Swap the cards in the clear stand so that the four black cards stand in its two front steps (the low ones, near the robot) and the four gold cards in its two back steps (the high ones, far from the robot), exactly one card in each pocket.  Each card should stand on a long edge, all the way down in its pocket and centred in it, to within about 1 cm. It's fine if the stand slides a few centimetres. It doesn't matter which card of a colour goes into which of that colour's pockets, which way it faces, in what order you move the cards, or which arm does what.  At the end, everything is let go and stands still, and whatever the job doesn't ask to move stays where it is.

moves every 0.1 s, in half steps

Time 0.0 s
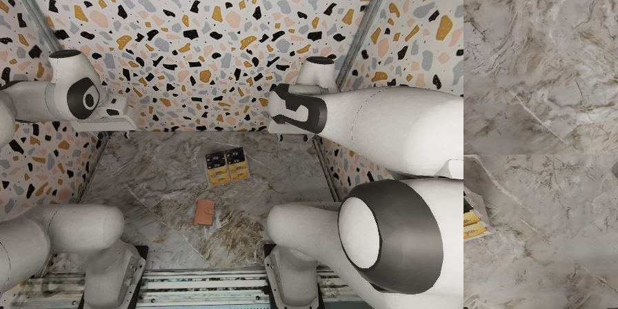C550 R555638387499600500600501501079e555552272 L399635385501600501600499504078e403552269

R497508508500488500460 L526512506501512502460
R494518518502476499460 L553524512502524506460
R491522521502470499468 L565532514502528506468
R489532526499464498489 L578546515502534506490
R490542528499460498508 L581554518502538506507
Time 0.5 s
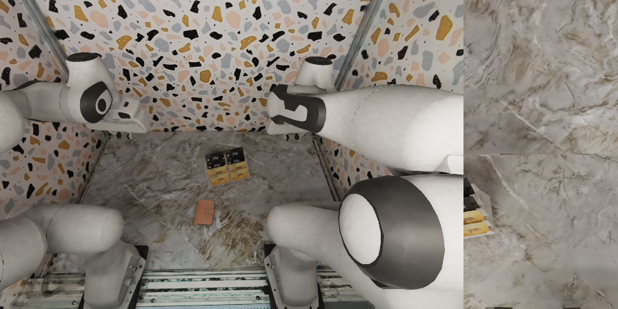C550 R554638389499600502599501515028e556551274 L408637387498600505600502491027e402552270

R493542529497464497500 L572552517500536506500
R494544531497462497500 L575554518500536506500
R494544531498460496500 L578554519500538506500
R495540530498462496500 L569550519500534506500
R494538533498462496500 L573554519499536507500
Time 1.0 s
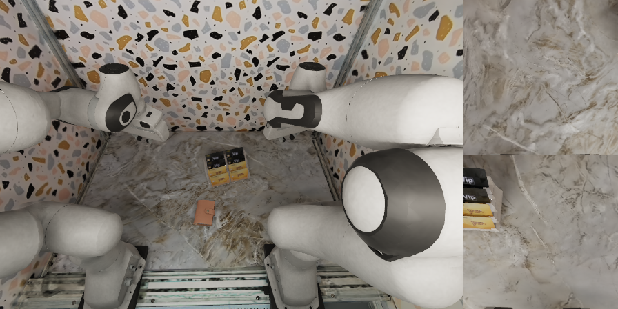C550 R552644393499600502593500537028e558549281 L423644390496600508595507470027e402549277

R494538533498460494500 L576554520499538507500
R494534533498462494500 L569550521499536507500
R495536535498460496500 L574550525501538508500
R494538537498460496500 L577550528502540510500
R496536536498462496500 L571546529502536510500
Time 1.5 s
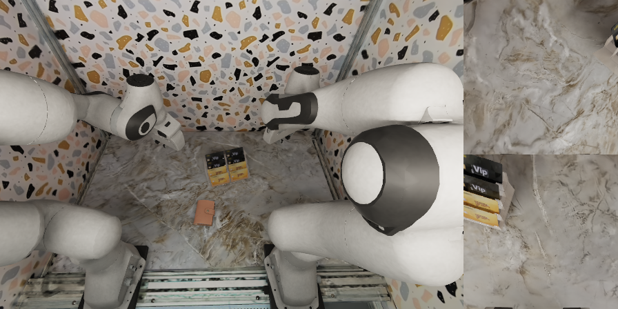C550 R551649397499600503582499557028e559547288 L437651392495599512586511451027e404546287

R496538536500462494500 L575548529500538511500
R494540537500460494500 L580550529500538511500
R495538535500462494500 L573548528499536509500
R493538535498462494500 L578550530499538509500
R494540537498460494500 L582552530499540509500
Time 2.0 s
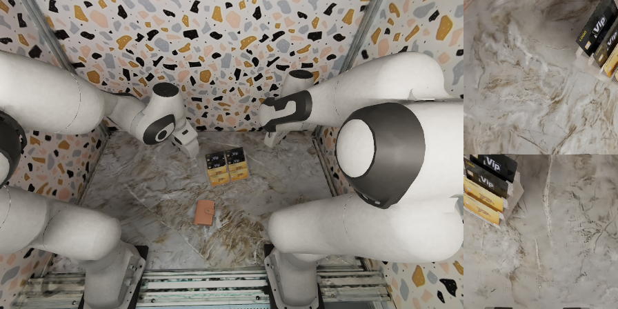C550 R549654402499600504567497574028e559546296 L450658395492598516573517434027e408545299

R495536535498462496500 L575548529501536508500
R496538536500462496500 L582552529501538508500
R496540536500460496500 L584554530501538508500
R495538535500462496500 L578550526500534506500
R493540535498462494500 L583554526500534506500
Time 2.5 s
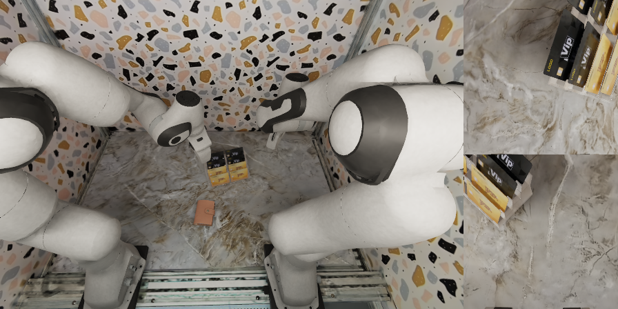C550 R548658406499600505548496588028e558545304 L464664398492598521554522419027e412546312

R491540536498460494500 L587556526500534506500
R492538534500464496500 L583554526500530506500
R493540535500462496500 L584562525500530506500
R493540535500462496500 L584568525502530506500
R492538534498464496500 L580570525502528506500
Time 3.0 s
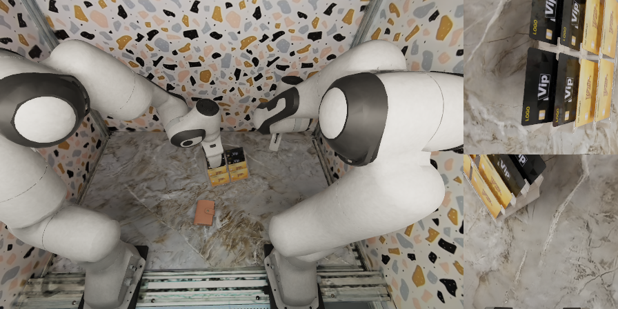C550 R547663411500600506526494596028e557545311 L477672401492597525534526410027e417550325

R491540534498462496500 L562584519499520503500
R491540534499464498500 L545590518498512501500
R490538533499468498500 L527590517500506500500
R492532527498476501500 L517574515
R490534528498472501500 L511552511
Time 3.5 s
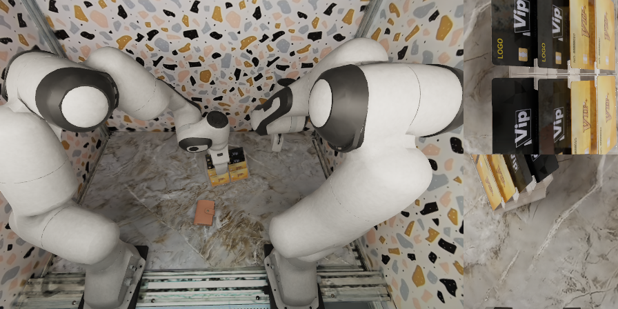C550 R546667415501600506506494600028e555546318 L484684403493597525527526407027e422556337

R489536531498470501500 L510530509
R489536531500468500500 L508514508
R489532526500478500500 L506508508
R490530524498482501500 L505508507
R491528521499484503500 L503510503
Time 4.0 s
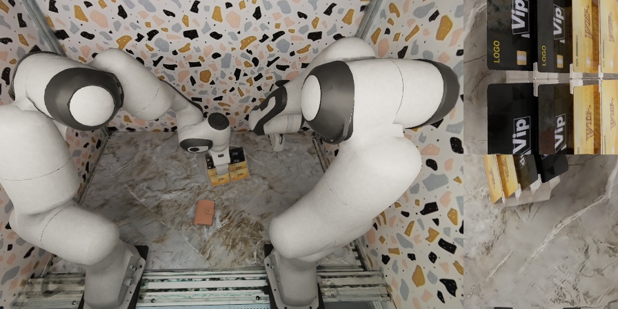C550 R545670418500600507490493599028e553547324 L484686403493596526527527407027e423557340

R490528524499482503500 L503512501
R490528524501480502500 L503510501
R490530524500480500500 L503506501
R491528519500484500500
R491524515498490501500
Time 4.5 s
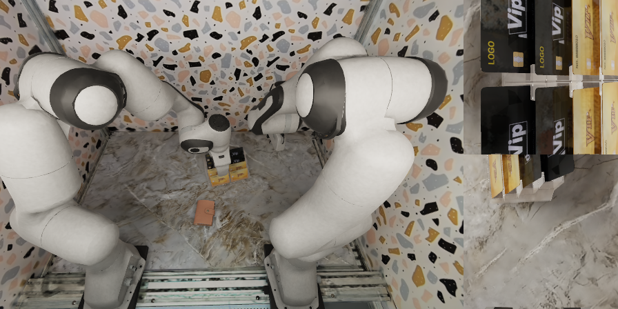C550 R544673420500600507478493597028e552548327 L485687404493597525527526407027e424558341

R492520512
R491516510
R492514508
R492514508
R494512507
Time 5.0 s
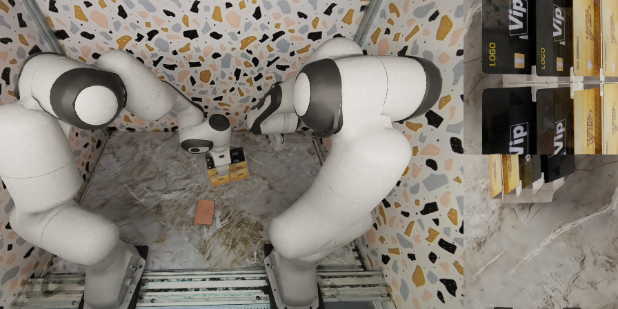C550 R543674421499600507477493597028e552549329 L485687404493597525527526407027e424558341

R496510506
R500506504
hold
hold
R502496499
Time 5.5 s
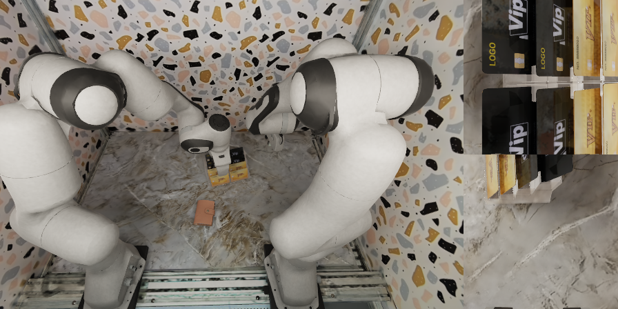C550 R543675422499600506477494597028e551549331 L485687404493597525527526407027e424558341

R501496497
R501496497
R501496497
R500496496
R498496496
R498496496
R498496496
R501496497
R501496497
R501496497
R500496496
R500498496
R500500496
R500502496
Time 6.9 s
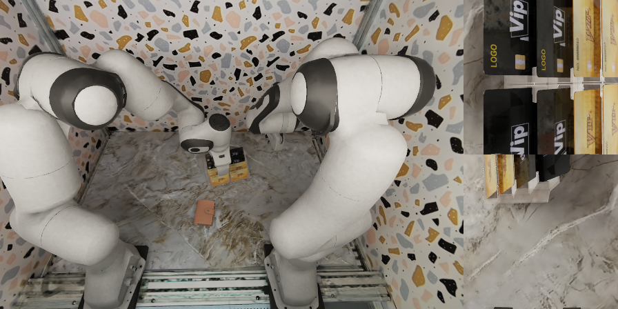C550 R543675422499600507477493597028e551549330 L485687404493596526527526407027e424558341

R500502496 L497500499
R500502496 L497502497
R500502496 L496510495
R500500496 L497518493
L497522493
L500524494
L501528497
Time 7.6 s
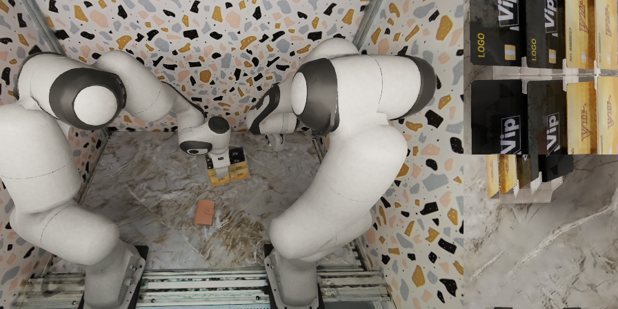C550 R543675422499600506477494597028e551549330 L484688402492596526526527407027e424558341

L504530500
L506534504
L509534505
L510532504
L511530506
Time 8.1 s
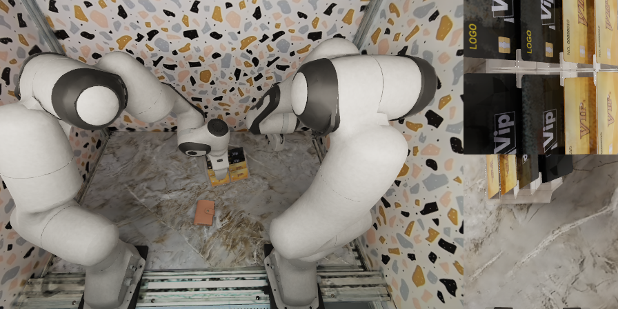C550 R543675422499600507477493597028e551549330 L483690401492596526526527407027e424558341

L511526506
L512524508
L512524508
L512522508
L510518509
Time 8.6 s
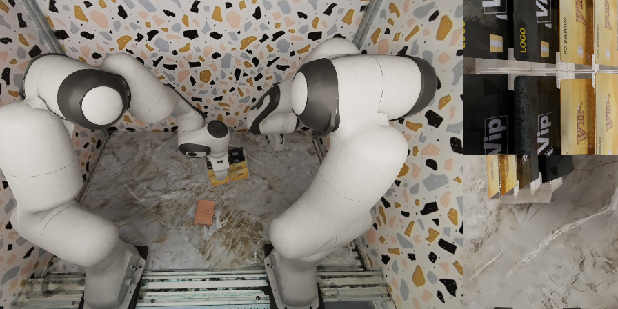C550 R543675422499600507477493597028e551549330 L483692401493596525527526407027e425559342

L510510509
L505502507
L502496504
L498494501
L497494499
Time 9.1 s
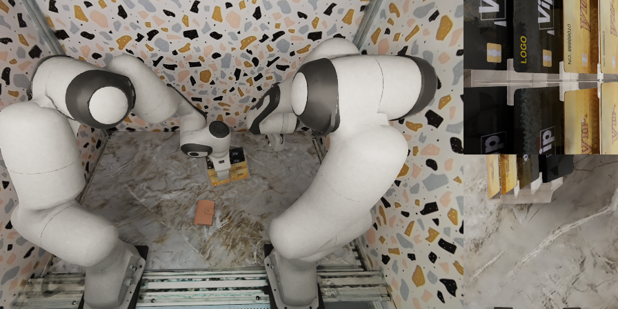C550 R543675422499600506477494597028e551549330 L485694403493597525527526407027e426561344

L497494497
L497494497
L497494497
L497494497
L497494497
L497494497
L497494497
L497494497
L497494497
L497496497
L496498495
L496498495
L497500497
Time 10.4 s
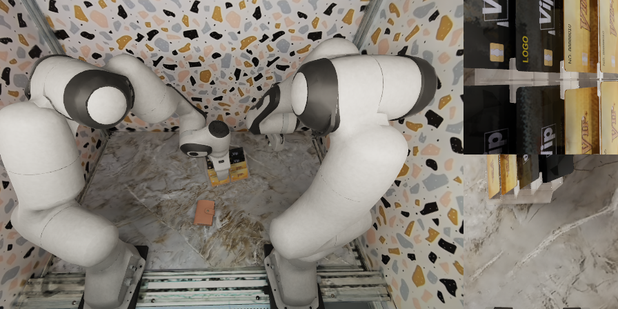C550 R543675422499600506477494597028e551549330 L485693402493596526527526407027e426560344

hold
hold
hold
hold
L500500500498498501526
L500500500498498501526
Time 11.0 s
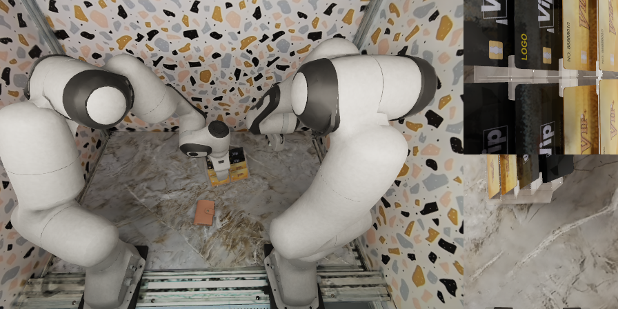C550 R543675422499600506477494597028e551549330 L484693402493596525527526407046e426560344

L500500500498498501515
hold
L501506497
L500510496
L498510496
L498516494
L497520493
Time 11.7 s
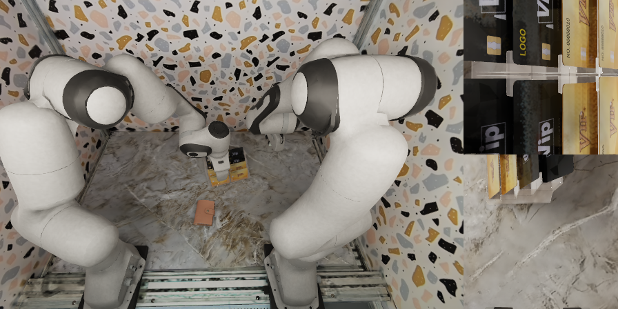C550 R543675422499600506477494597028e551549330 L484693402492596525528526408054e426560344

L498520494
L498518496
L500516500
L503516501
L503514501
L503514501
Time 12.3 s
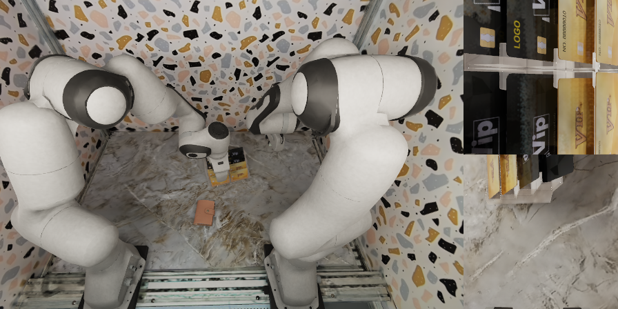C550 R543675422499600506477494597028e551549330 L483694401492597525528526408054e426560344

L503514501
L503514503
L505512502
L503510503
L503510503
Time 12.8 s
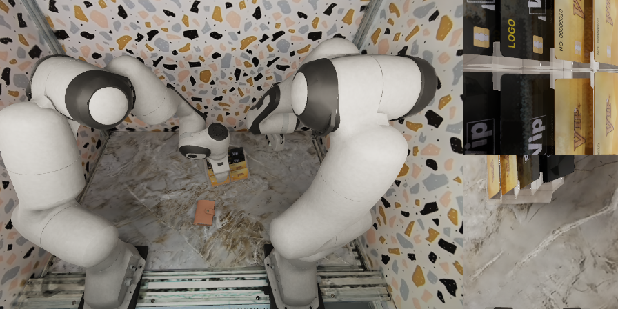C550 R543675422499600506477494597028e551549330 L483695401492597525528526408054e426561344

L502508504
L502506504
L502504504
L502502504
hold
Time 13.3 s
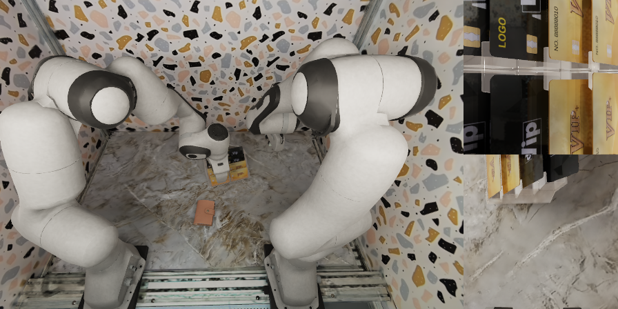C550 R543675422499600506477494597028e551549330 L483696401493597525528526407054e426561345

hold
hold
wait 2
L500498500500500500460
L500496500500500500460
L499494498500500500461
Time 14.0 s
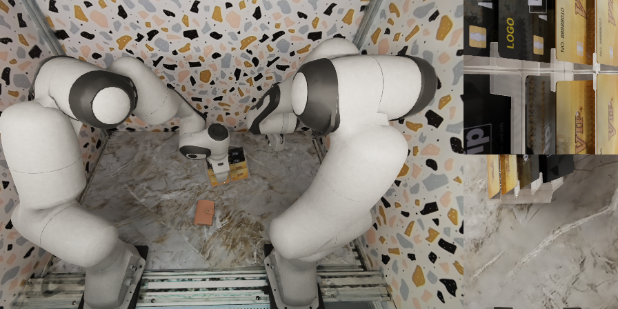C550 R543675422499600506477494597028e551549330 L483696401493597524528525407009e426561345

L498492496502500499482
L500488500
L500488500
L497484499
L497480497
L495470498504500500499
L493458499507500501499
L491446499510500502499
L489436500510500502499
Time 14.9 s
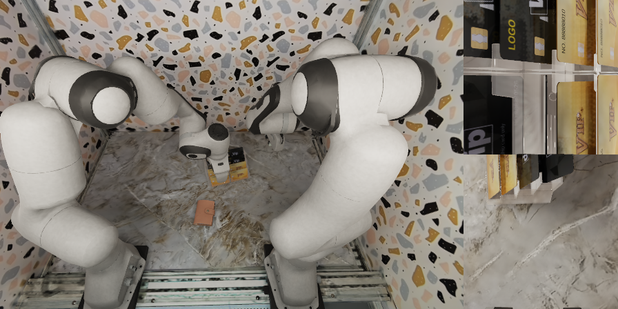C550 R543675422499600506477494597028e551549330 L484695402493597525528526408001e426561345

L483412501497500499499
L478392499483500496499
R474504489 L449398491481500495499
R445506478 L415414484483502496499
R421508466501498502500 L389436473488502498499
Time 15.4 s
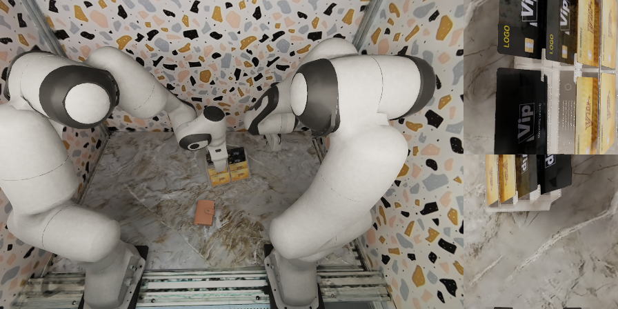C550 R540675421499600506477494597028e550549330 L480684405496598517530518406001e420556339

R429508465 L403456465491502499499
R428510459 L403462461493502499499
R428508457503496501500 L406464457495502498499
R421508453 L397464457495502498499
R435506458504496500500 L410466462
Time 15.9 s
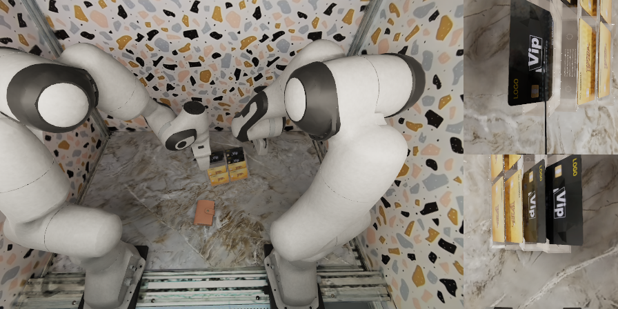C550 R525677416499600505475495597028e548549329 L465681402496599512530512405001e415551331

R431504455505496502500 L403466461497502499499
R429504454505496502500 L398468458
R421504453505498502500 L389468458497502497499
R435504458505498502500 L401472461
R432504457506498504500 L395470462
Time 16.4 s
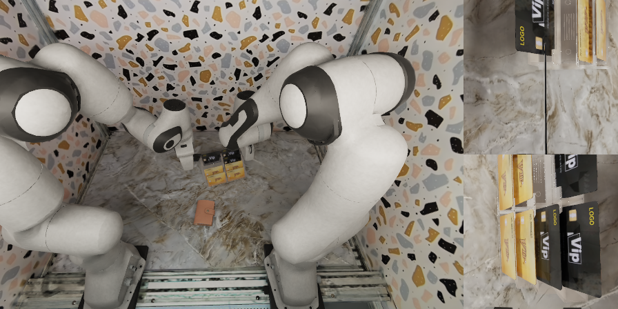C550 R511678410499600505474495596028e545549328 L451679399497600508530508405001e412548322

R430506458506496504500 L395470462499502498499
R424508454505496502500 L390468462
R437508459505498502500 L407468465499502498499
R433512459 L434472467
R429518460505498502500 L463474470
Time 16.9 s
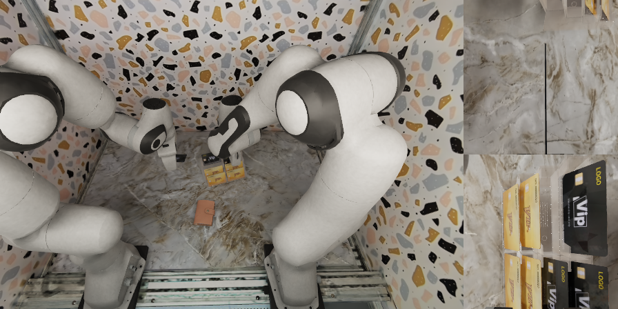C550 R498678404499600506472494596028e542549327 L437677397497600506530507405001e410546316

R421524457503496503500 L480478474
R438524467 L485480476
R451550475 L487482475
R466568486 L487482475
R473580492 L489480479
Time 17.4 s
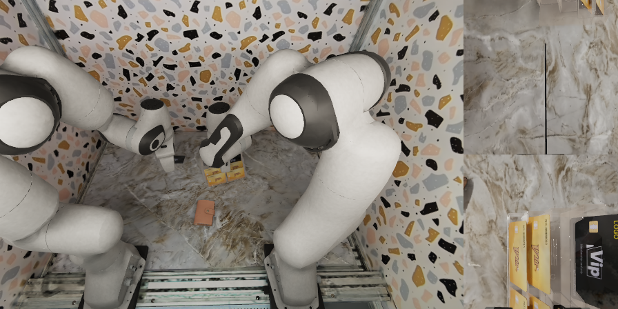C550 R489681398499600507471493595028e539550328 L436677395497600505529506405001e409546313

R478570494 L492480486
R481564497 L496480495
R486554502 L499486503
R487546505 L500492504
R490542507 L500500506
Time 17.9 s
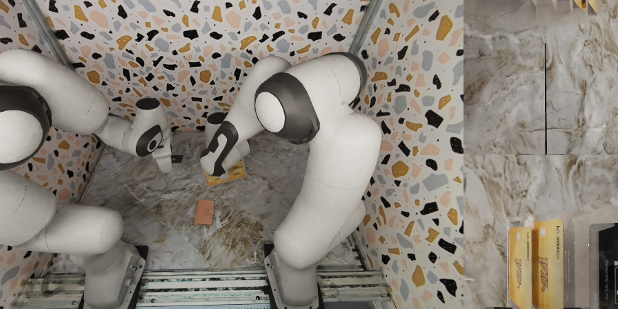C550 R487691397499600507471493595028e534554335 L435674393498600507529508405001e409545308

R490538507 L502506506
R492536508 L502506504
R492536508 L502506504
R494536507 L502506504
R495534509 L502506504
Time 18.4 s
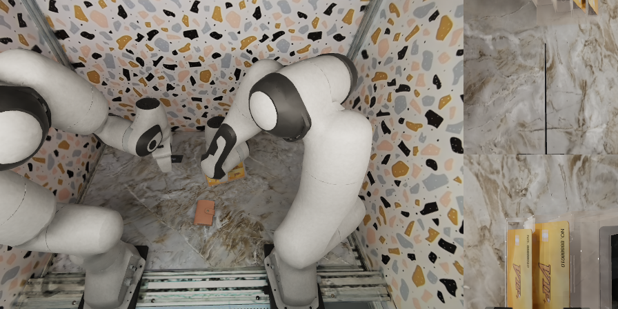C550 R487695396498600506471494595028e532556338 L435673393498600507529508405001e409545308

R495528509 L502506504
R495522509 L502506504
R495516509 L502506504
R497514508 L502506506
R496512506 L502506506
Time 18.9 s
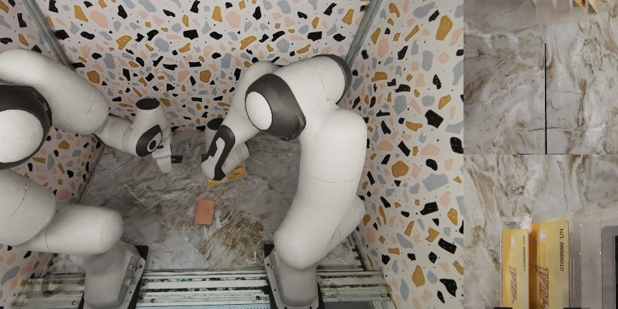C550 R486697397498600507471493595028e530557340 L435674393497600507529507405001e409545308

R497510503 L502502506
R498506501 L503500507
L502500506
hold
hold
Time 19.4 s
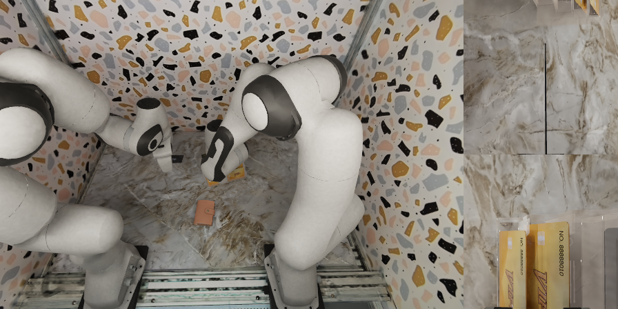C550 R486698397498600508471492595028e529558341 L435674394498600507529507405001e409546309

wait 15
R496496500
R490496498500498500500
R488496497
R483496496
R479498491
R479498491
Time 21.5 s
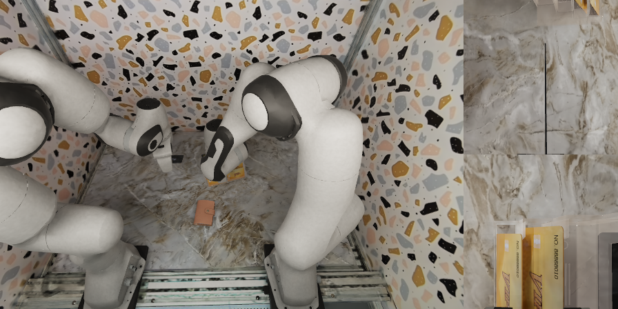C550 R485698398497600508470491595028e529558340 L435675393498600507529507405001e409546309

R483500490
R486500493
R491500493
R491500495
R491502493
R493502494
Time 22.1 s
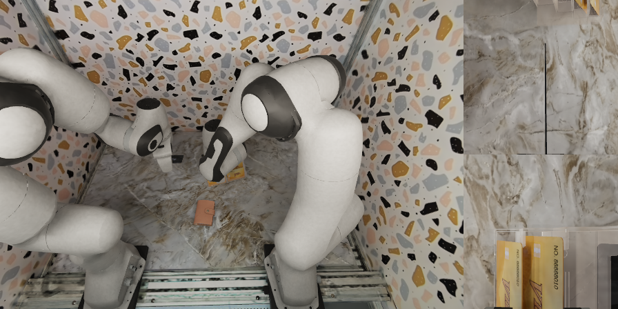C550 R483697397497600508470491595028e529558340 L435675393498600507529507405001e409546309

R496502495
hold
hold
hold
hold
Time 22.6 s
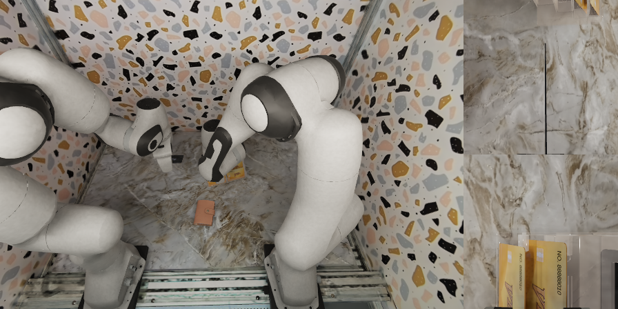C550 R483697397498600508470492595028e528558340 L435675393498600507529507405001e409546309

R500502500500498500522
R500504500500498500522
R500508500500498500512
R500514500
R499518498
R501524497
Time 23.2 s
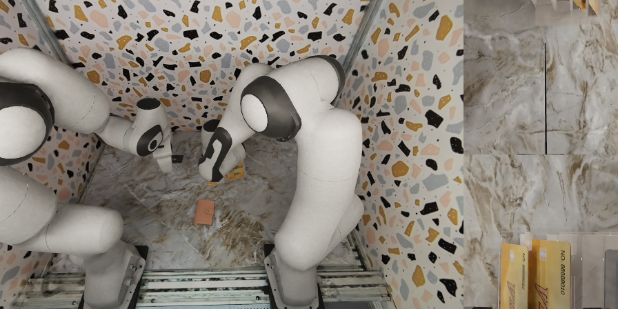C550 R483698396498600507470492595051e528558340 L435675393498600507529507405001e409546309

R499522498
R500518500
R497514503
R498510505
R496510506
R496510506
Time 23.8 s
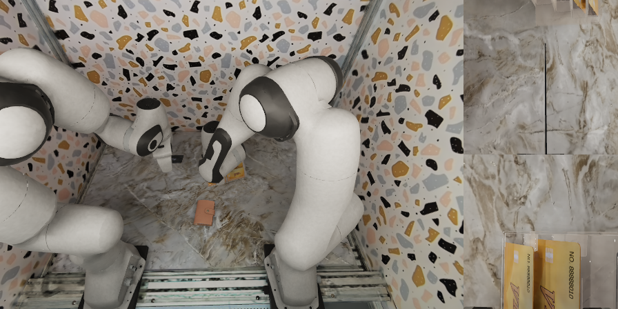C550 R483699396498600507469493595051e528558341 L435675393498600507529507405001e409546309

R498510505
R500508504
R502506504
R502502504
hold
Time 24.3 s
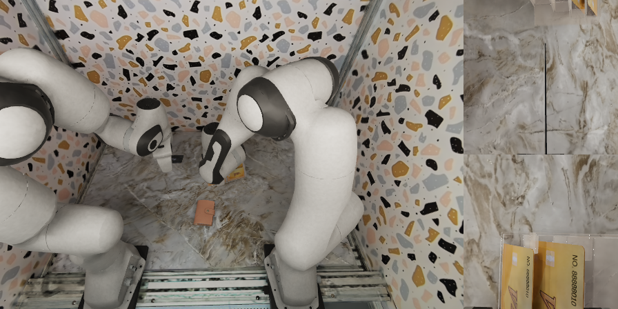C550 R483701396498600507469492595051e527559342 L435675393498600507529507405001e409546309

hold
hold
hold
hold
R501498497500502500460
R501496497500506500460
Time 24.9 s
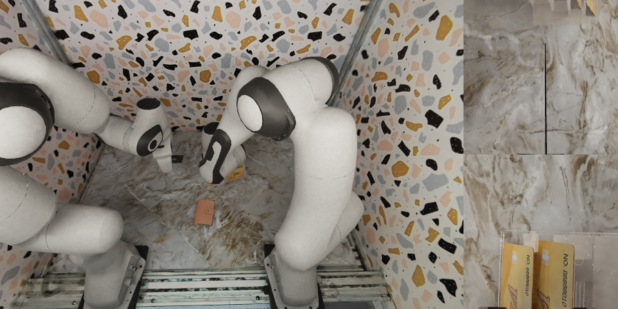C550 R483701397498600508469492595024e527559342 L435675393498600507529507405001e409546309

R501498497500506500465
R499498498500504500486
R501496497
R501496497
R503492497
R504488494
R505478496
R506468498503500501499
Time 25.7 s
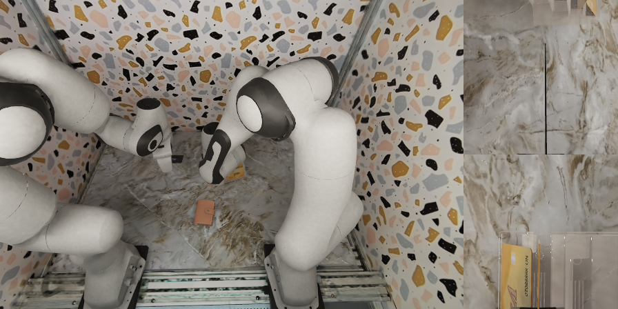C550 R483700397498600508471492595001e527559342 L435675393498600507529507405001e409546309

R504458500
R506452500
R508446499
R510440498
R508428503491500495499
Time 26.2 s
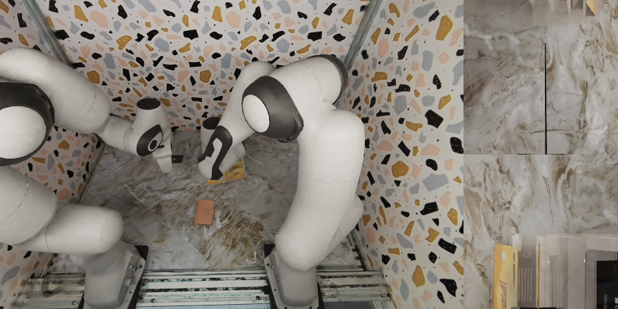C550 R482694399497599510472490595001e529557338 L435675393498600507529507405001e409546309

R505416507482500494499
R499428518478500494499
R494444526475498497499
R491466525478498499499
R491486519478498500499
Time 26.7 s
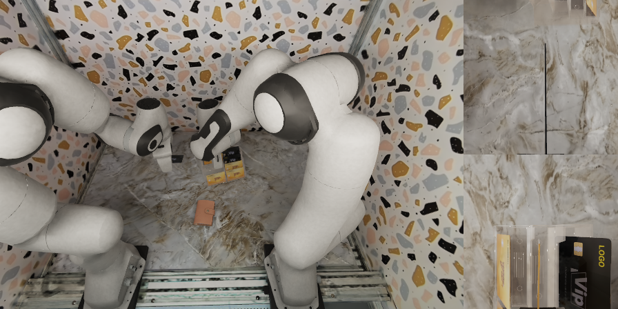C550 R482683404503600501472500596001e533554335 L435674394498600507529507405001e409546309

R490502513481498501499
R488514507484498503499
R485520506486498502499
R485522506486498502499
R485522506486498504499
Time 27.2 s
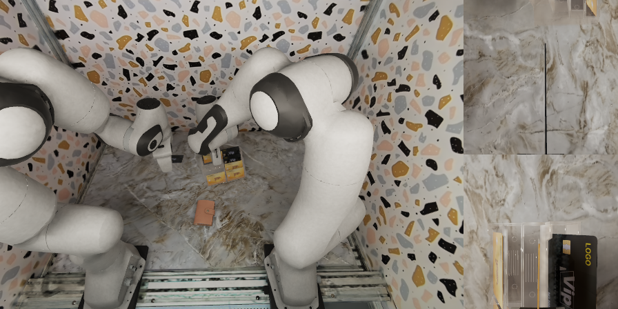C550 R482684406505600497472504596001e532555338 L435674394498600507529507405001e409546309

R487516505486498504499
R490510502487498505499
R490506498489498505499
R491502495490498507499
R492500492490498507499
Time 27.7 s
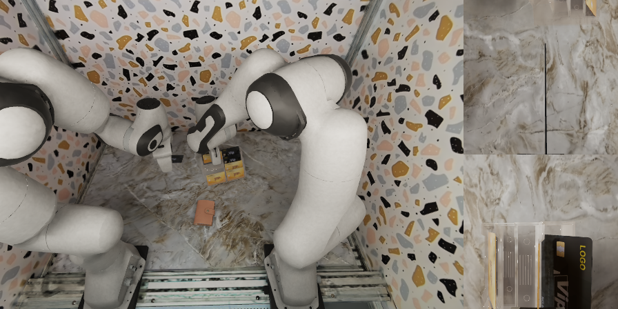C550 R481686408505600495472506596001e531557340 L435674394498600507529507405001e409546309

R492500492490498507499
R493500494492498506499
R497500497
hold
hold
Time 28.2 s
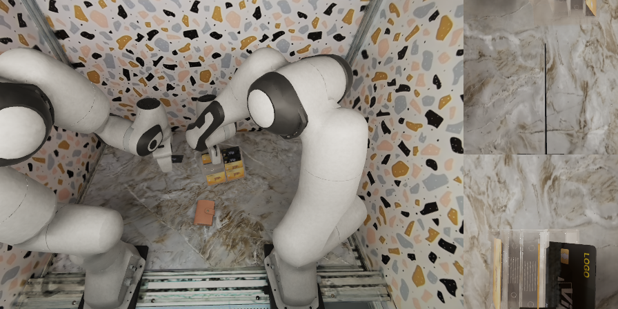C550 R480686407502600491471509595001e532557341 L435674394498600507529507405001e409546309

hold
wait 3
R496506502
R495512504
R494518502
R496522500
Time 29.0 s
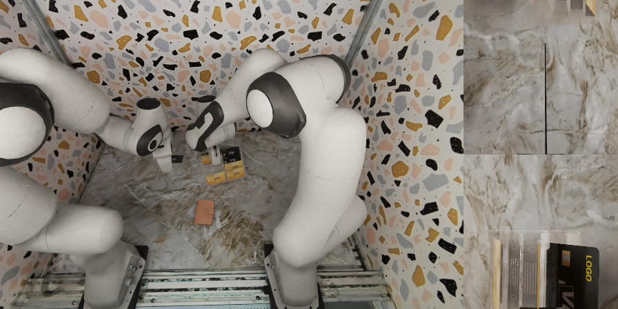C550 R480687407503599490471510595001e531558341 L435674393498600507529507405001e409546309

R500524494
R502522490
R503518488
R502520490
R501522493
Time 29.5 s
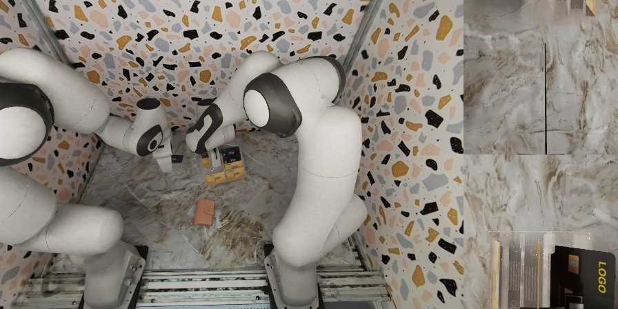C550 R480691406503599489471511595001e530559343 L435674393498600507529507405001e409546309

R501520493
R502520490
R503520488
R505516487
R506510484
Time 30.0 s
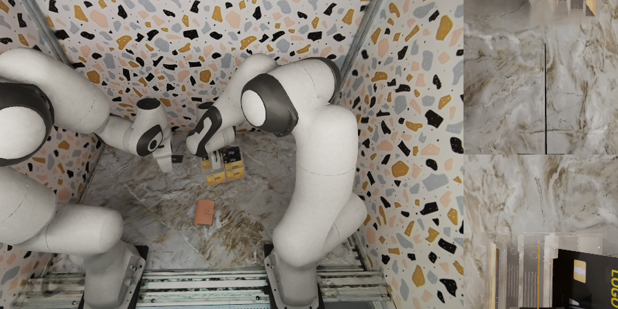C550 R480694405503599489471511595001e529560345 L435674393498600507529507405001e409546309

R509506479
R509502481
R508500484
R507498486506502500499
R506496489506502500499
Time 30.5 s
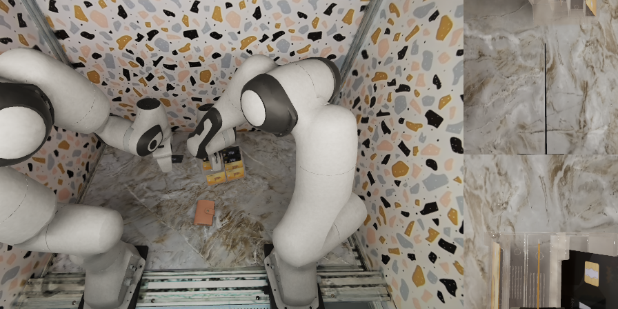C550 R480695404503599489471511595001e529560345 L435674393498600507529507405001e409546309

R506496489506502500499
R506496489
R506496489
R506496489
R506496493
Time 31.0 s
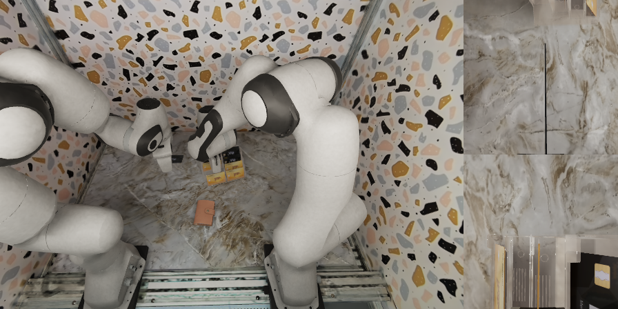C550 R480695402502600491472510595001e529560344 L435674393498600507529507405001e409546309

R505494502
R505494507
R504496509
R502498506
hold
